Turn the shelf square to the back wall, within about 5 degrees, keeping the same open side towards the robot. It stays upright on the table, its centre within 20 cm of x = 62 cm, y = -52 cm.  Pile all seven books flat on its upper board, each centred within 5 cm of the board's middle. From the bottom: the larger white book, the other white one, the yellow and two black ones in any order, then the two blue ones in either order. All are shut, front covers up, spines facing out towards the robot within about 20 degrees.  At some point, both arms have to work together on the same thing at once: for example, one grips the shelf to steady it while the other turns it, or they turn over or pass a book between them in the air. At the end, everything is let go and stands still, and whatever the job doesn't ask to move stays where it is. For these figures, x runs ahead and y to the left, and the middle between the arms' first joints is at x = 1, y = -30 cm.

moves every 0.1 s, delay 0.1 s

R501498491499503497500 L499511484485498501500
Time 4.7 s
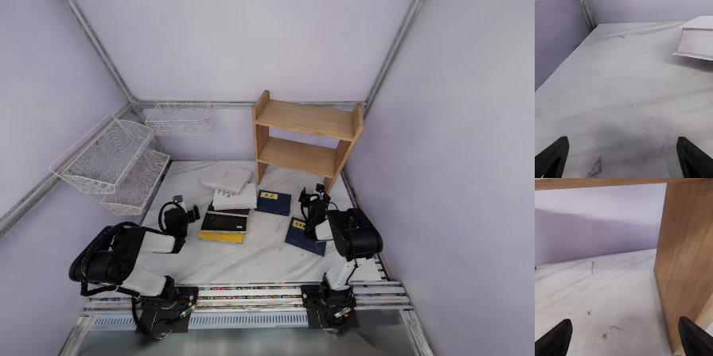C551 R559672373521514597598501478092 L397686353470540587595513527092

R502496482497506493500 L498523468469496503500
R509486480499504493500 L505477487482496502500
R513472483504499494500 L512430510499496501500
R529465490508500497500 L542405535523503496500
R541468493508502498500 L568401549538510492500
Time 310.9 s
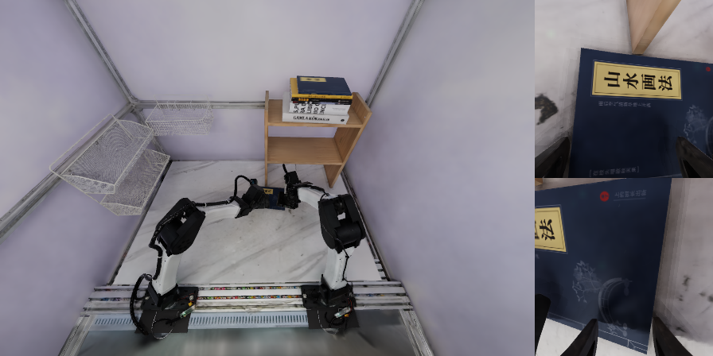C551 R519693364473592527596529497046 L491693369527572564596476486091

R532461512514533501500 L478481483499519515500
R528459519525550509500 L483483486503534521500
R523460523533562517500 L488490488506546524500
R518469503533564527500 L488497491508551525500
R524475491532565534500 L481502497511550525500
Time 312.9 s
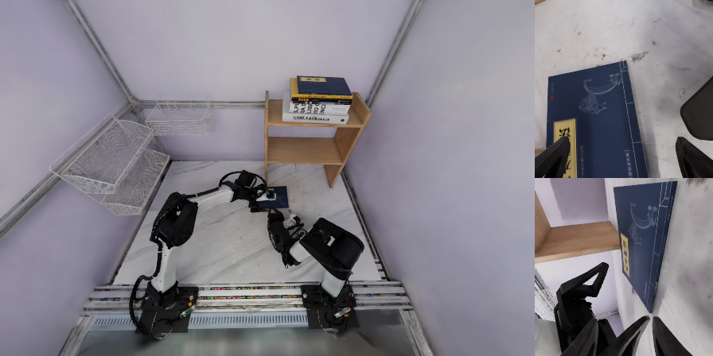C551 R506681348481529594501595470046 L501685362572569510487527405091

R540527496492513487500 L462537511495487514500
R540527496492513487500 L461536510495487514500
R540527496492513487500 L461533511496487514500
R536523497494513488500 L462530511496487514500
R529516500496511490500 L462529512496487514500
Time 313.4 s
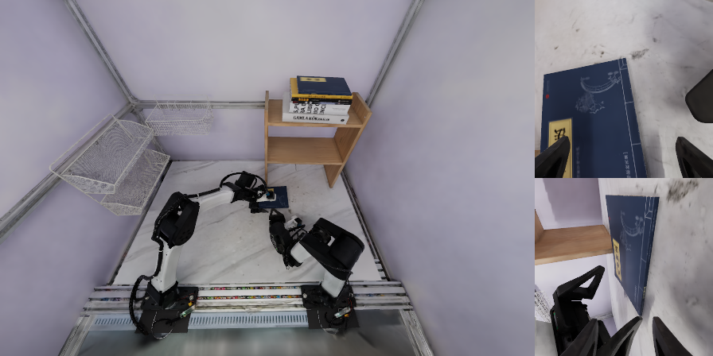C551 R509684347484534593505594467046 L501687362572569510488526404091

R521509501498509493500 L462529512496487514500
R514506500499506495500 L462529512496488514500
R508504500499504497500 L466527511497489513500
R504502500 L474522507498491512500
L485515504500494509500
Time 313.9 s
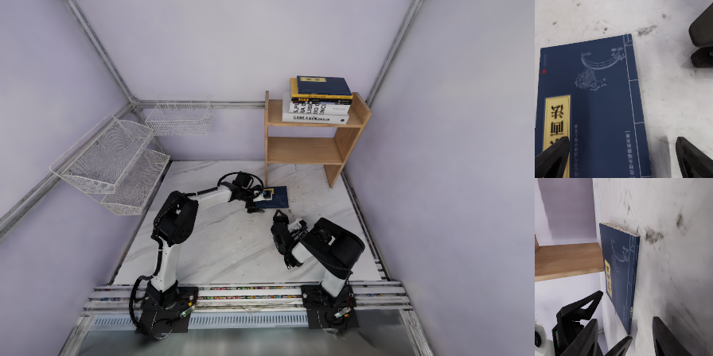C551 R515687347495537593509593464046 L494691364567573512493522403091

L492507503501496506500
L496503504502498504500
L498501503
L499500502
R498499501 L499500502
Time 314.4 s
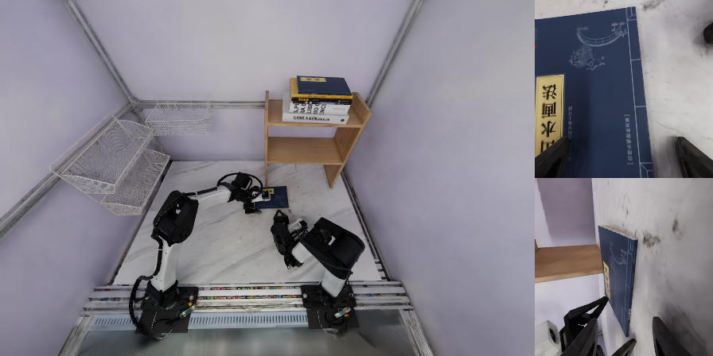C551 R516688347496537593509593463046 L491694364563577513496521402091

R498499501
R498499501
R498499501
R498498501
R498498501
R498498501
R498498501
R498498501
R498498501 L499499503500497500500
R498498500 L499497505500494500500
R499499500 L504496507500489500500
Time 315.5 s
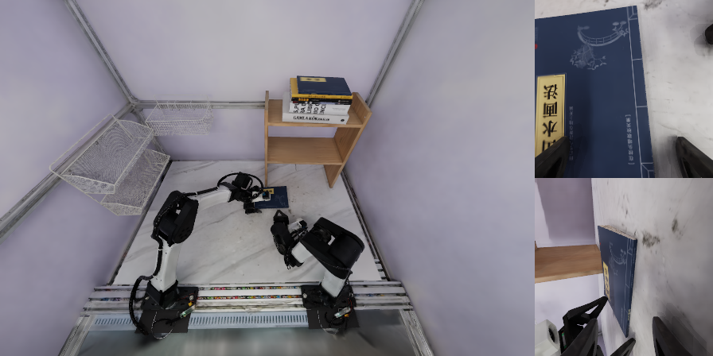C551 R516688347495537593509593463046 L491694365562577514497521402091

L509495508500486500500
L514495505501488499500
L518496501500492499500
L515498499499497498500
L511501499497501498500
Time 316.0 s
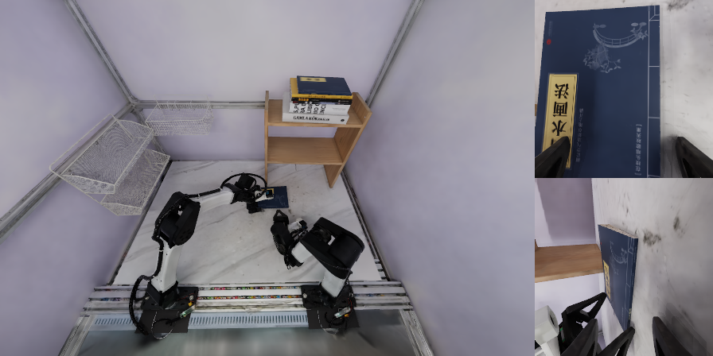C551 R515687347495537593509593464046 L494693366557579523506524403090

L508502503496502497500
L506503506496502497500
L504503508496502496500
L503503509496502496500
L503502511496502496500
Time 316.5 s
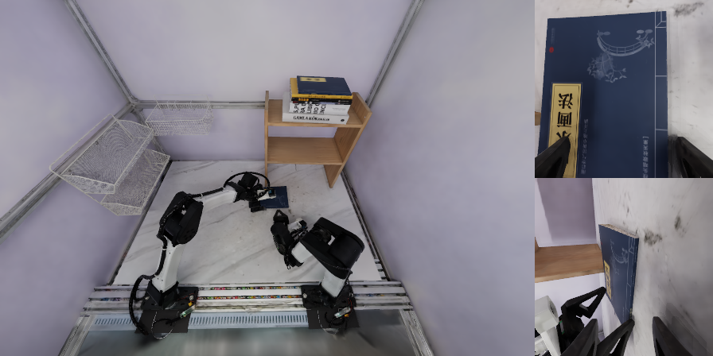C551 R515687347495537593508593464046 L496693369556580523505524403090

L502502513496501496500
L503501513497501496500
L503499513498500495500
L503500509499500495500
L503499506499500495500
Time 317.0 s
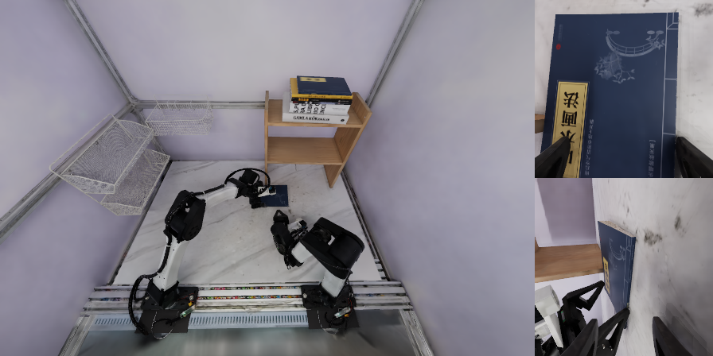C551 R515687347495537593508593464046 L496693373556580522505523403090

L502500505499500495500
L502499506499500495500
L503500505499500495500
L503499505499500495500
L502499505499500496500
L502499505500500497500
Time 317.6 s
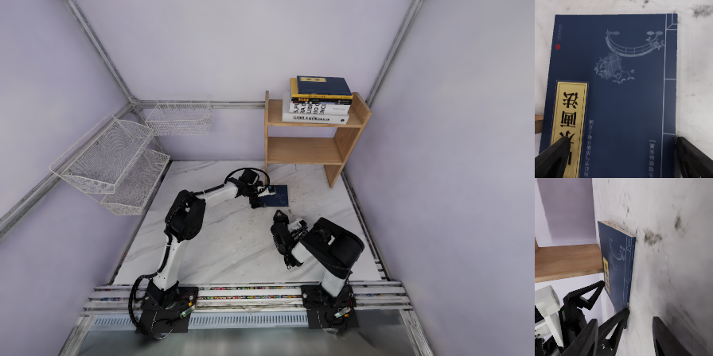C551 R515687347495537593508593464046 L496693373558579521505522403090

L502499505
L503498504
L502498504
L502498504
L502498504
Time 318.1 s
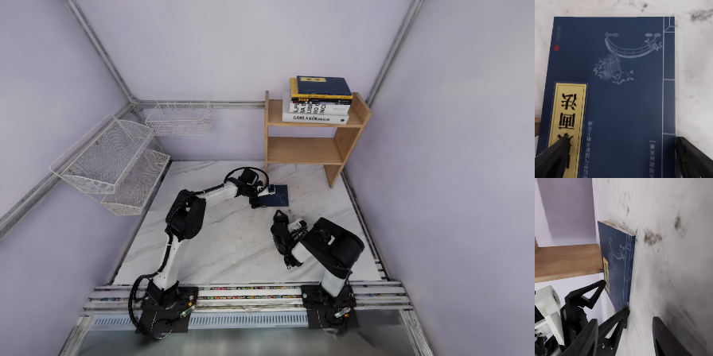C551 R515687347495537593508593464046 L497694373560578519505520402090

L501498504
L501498504
L501498504
L501498504
L501498504
L501498504
L500498504
L500498504
L499498504
L499498504
L498499504
L498499503
L498499505
L497498507
L497498508
L497498508
L496497507
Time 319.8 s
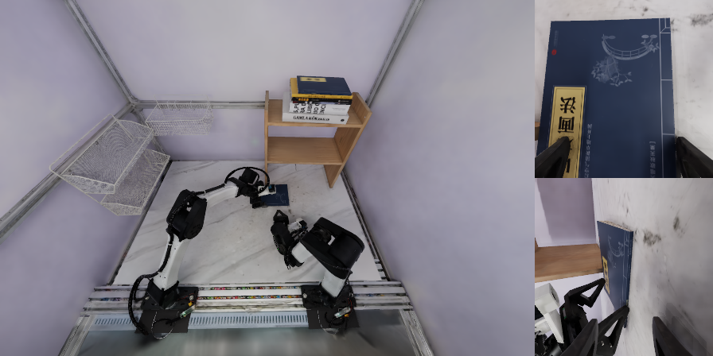C551 R515687347495537593508593464046 L498694373560578519505520402090

L495495506501499501500
L494493505
L494491505
L494490505
L494489505
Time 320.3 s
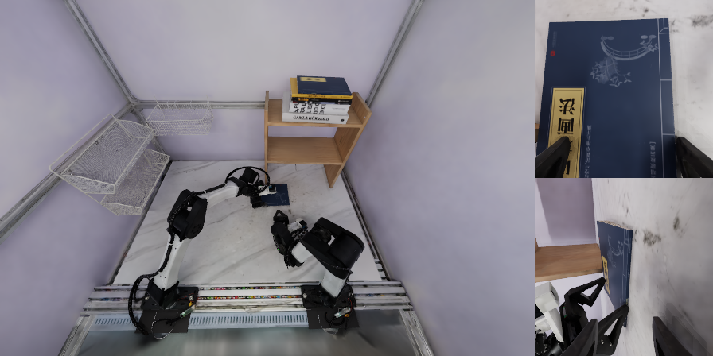C551 R515687347495537593508593464046 L498694374560578518505519402090

L494487505
L493484505501499501500
L494481505
L494479506
L496476507
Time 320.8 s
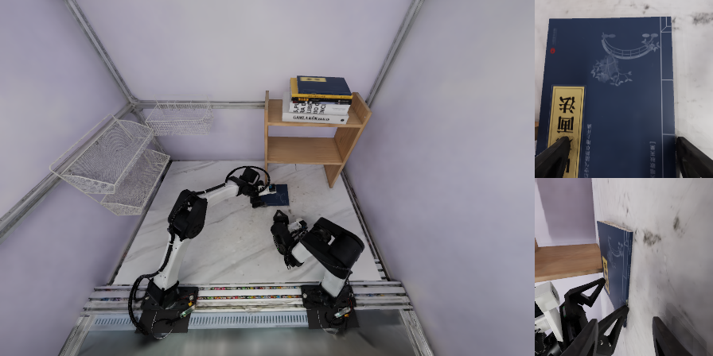C551 R515687347495537593508593464046 L498694374559579518505518402090

L498475509504500498500
L498477508504500497500
L498478508504500497500
L498478508504500497500
L498478508504500497500
L498478508504500497500
L498478508504500497500
L498479508504499497500
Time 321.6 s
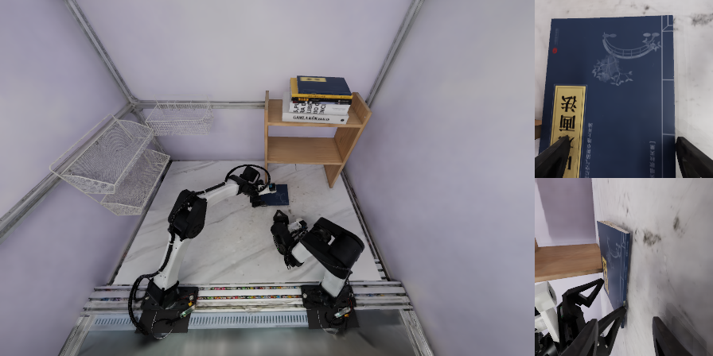C551 R515687347495537593508593464046 L497693374558580517504518402090

L498480508504499497500
L499481508504499497500
L499481507504499497500
L499482507504499498500
L501484506504499498500
